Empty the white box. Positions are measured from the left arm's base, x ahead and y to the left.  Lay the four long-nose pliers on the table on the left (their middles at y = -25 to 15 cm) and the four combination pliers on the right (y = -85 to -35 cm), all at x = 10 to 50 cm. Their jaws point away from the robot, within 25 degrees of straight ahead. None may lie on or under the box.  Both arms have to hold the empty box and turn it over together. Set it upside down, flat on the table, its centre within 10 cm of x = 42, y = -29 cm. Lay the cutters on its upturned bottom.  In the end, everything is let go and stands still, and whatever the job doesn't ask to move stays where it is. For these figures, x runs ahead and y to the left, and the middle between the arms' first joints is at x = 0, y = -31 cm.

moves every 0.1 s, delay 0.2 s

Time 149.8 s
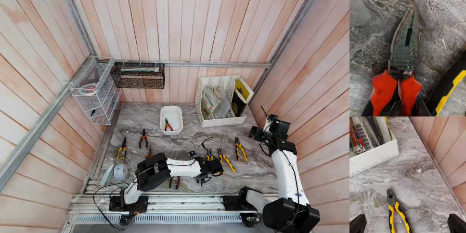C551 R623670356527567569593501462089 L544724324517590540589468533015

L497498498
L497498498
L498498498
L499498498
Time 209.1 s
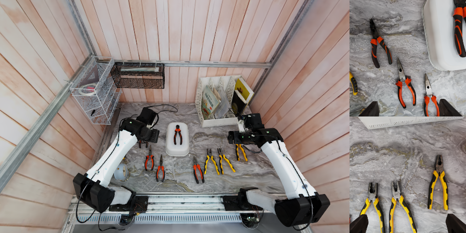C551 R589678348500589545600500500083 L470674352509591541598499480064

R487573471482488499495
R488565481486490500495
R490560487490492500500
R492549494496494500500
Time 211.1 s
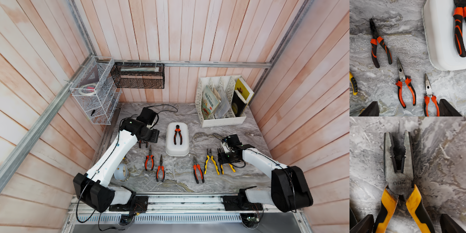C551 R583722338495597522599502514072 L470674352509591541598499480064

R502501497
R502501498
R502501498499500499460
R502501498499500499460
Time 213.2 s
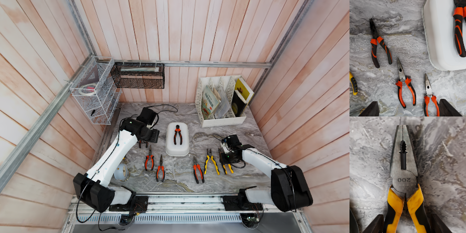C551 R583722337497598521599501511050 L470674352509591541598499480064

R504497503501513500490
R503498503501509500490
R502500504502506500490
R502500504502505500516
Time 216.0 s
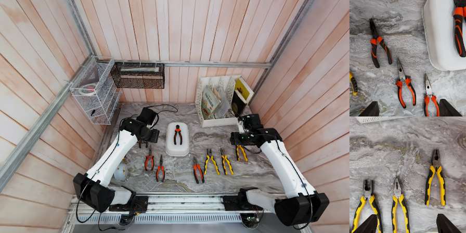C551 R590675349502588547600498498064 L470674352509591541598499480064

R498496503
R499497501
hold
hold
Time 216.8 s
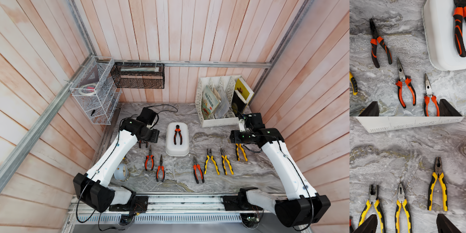C551 R589673351500586551600500499064 L470674352509591541598499480064

hold
hold
hold
hold
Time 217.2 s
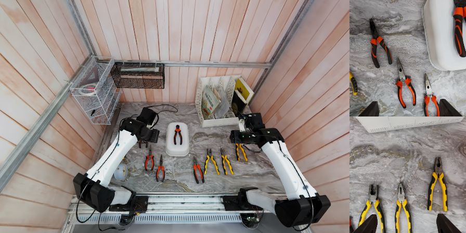C551 R589673351500586551600500499064 L470674352509591541598499480064

hold
hold
hold
hold
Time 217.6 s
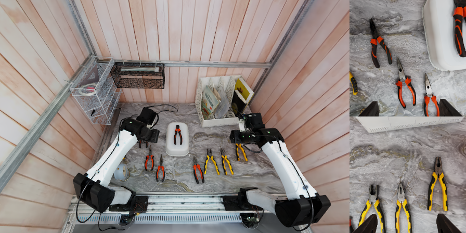C551 R589673351500586551600500499064 L470674352509591541598499480064

hold
hold
hold
hold
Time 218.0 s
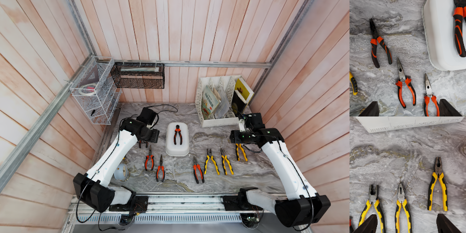C551 R589673351500586551600500499064 L470674352509591541598499480064

done
